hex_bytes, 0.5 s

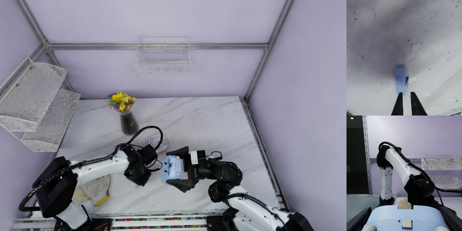R -8 586 251, -96 -26 -3, -3 0 100, 89. L -149 850 298, 0 100 0, 88 0 -48, 13. Camera 889, 0 78 63, 100 -1 0

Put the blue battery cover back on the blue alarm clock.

8008008008008008007AF8037FD89E80A80E819DD2
